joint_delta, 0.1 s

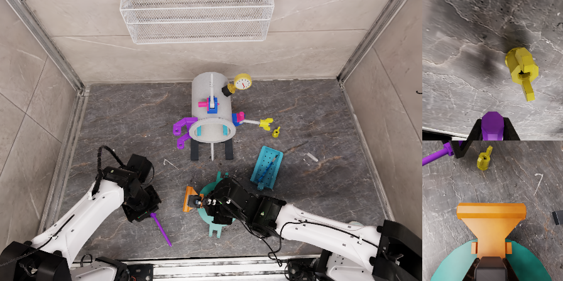R joints 59 87 46 -7 -4 -25, 200 35 92, 30 60 -74, 95 -18 23, 22. L joints -16 82 47 -60 10 -49, 183 213 53, -15 -16 -98, 54 -84 6, 16. Camera 33 30 838, 45 -2 -89, -4 -100 0

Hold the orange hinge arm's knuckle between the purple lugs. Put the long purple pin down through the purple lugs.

R539483511541611456489 L529502493499528564485
